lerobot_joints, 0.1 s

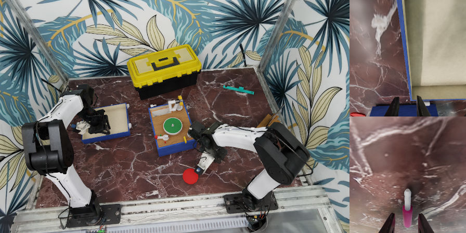R joints 38 90 45 -47 16 -96, 204 -200 20, 12 -24 -96, 71 70 -8, 31. L joints 2 105 78 -62 15 -93, 338 271 83, 1 -26 -97, 100 7 -1, 24. Camera -139 -7 882, 55 -3 -84, -8 -100 -1
{"right_j1.pos": 38.5, "right_j2.pos": 90.0, "right_j3.pos": 44.6, "right_j4.pos": -46.9, "right_j5.pos": 15.7, "right_j6.pos": -96.5, "right_grip.pos": 33, "left_j1.pos": 1.6, "left_j2.pos": 104.9, "left_j3.pos": 77.9, "left_j4.pos": -61.8, "left_j5.pos": 15.0, "left_j6.pos": -93.3, "left_grip.pos": 26}

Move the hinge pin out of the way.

{"right_j1.pos": 38.5, "right_j2.pos": 90.0, "right_j3.pos": 44.6, "right_j4.pos": -46.8, "right_j5.pos": 15.7, "right_j6.pos": -96.5, "right_grip.pos": 31, "left_j1.pos": 1.6, "left_j2.pos": 104.9, "left_j3.pos": 77.9, "left_j4.pos": -61.8, "left_j5.pos": 15.0, "left_j6.pos": -93.3, "left_grip.pos": 25}
